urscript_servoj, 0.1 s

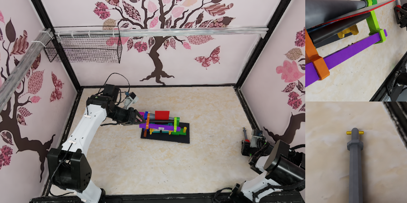R joints -43 93 15 40 -24 -18, 286 -472 16, 81 -18 -55, -21 -98 1, 43. L joints -12 92 85 -66 48 -1, 304 112 233, 5 -77 -64, -35 -61 71, 33. Camera -126 64 894, 64 -1 -77, -3 -100 0
servoj([-0.7419, 1.6222, 0.2689, 0.6965, -0.4273, -0.3155]) # right
rq_move(132) # right
servoj([-0.2107, 1.6083, 1.4909, -1.1436, 0.8457, -0.0140]) # left
rq_move(162) # left

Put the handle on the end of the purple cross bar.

rq_move(255) # right
rq_move(161) # left
